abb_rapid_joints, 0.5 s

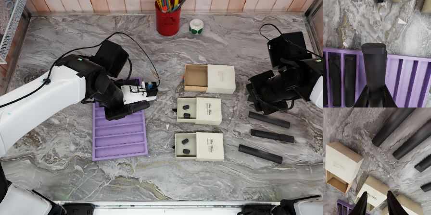R joints 9 86 63 -49 -5 77, 313 -240 107, 26 14 -96, -89 -36 -29, 32. L joints -27 99 69 -49 12 49, 295 116 77, 8 -26 -96, -98 -22 -2, 20. Camera 29 8 693, 40 1 -92, 0 -100 -1
T_ROB_R: MoveAbsJ [8.6,86.4,62.5,-49.2,-5.1,77.3], vmax, fine, tool0;
T_ROB_R: g_MoveTo 31.6;
T_ROB_L: MoveAbsJ [-26.6,98.6,68.7,-48.9,11.9,49.2], vmax, fine, tool0;
T_ROB_L: g_MoveTo 20.2;

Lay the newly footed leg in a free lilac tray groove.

T_ROB_R: MoveAbsJ [0.4,97.6,69.7,-55.2,0.9,94.2], vmax, fine, tool0;
T_ROB_R: g_MoveTo 32.4;
T_ROB_L: MoveAbsJ [-25.4,106.1,75.6,-56.7,4.9,55.5], vmax, fine, tool0;
T_ROB_L: g_MoveTo 0.0;
